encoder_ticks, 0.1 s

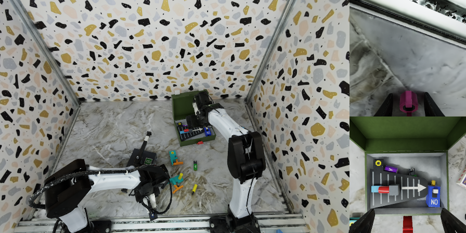R joints 15 112 90 -43 1 3, 458 -193 134, 44 8 -90, 19 -98 0, 92. L joints -62 101 54 -44 0 99, 130 60 13, 0 1 -100, -32 95 1, 39. Camera -119 -55 884, 64 -2 -77, -3 -100 0
2218,3320,3075,1557,2058,2080,92,1343,3198,2660,1549,2042,3173,39

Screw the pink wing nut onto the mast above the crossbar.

2218,3320,3075,1557,2058,2080,93,1346,3194,2659,1550,2037,3170,20
